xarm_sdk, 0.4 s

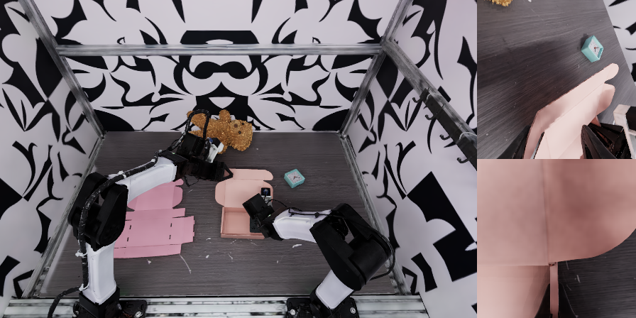R 289 -157 17, 50 -3 -87, -5 -100 1, 5. L 418 -18 124, 27 -67 -69, -44 -72 53, 52. Camera -120 -52 878, 63 -2 -78, -1 -100 1
right.set_servo_cartesian([288.7, -156.6, 17.3, 179.4, -30.1, -2.7])
right.set_gripper_position(43)
left.set_servo_cartesian([417.7, -18.0, 124.1, 142.6, -29.3, -10.9])
left.set_gripper_position(467)

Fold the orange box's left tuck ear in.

right.set_gripper_position(0)
left.set_servo_cartesian([412.8, -18.3, 122.8, 151.8, -27.5, -9.6])
left.set_gripper_position(452)
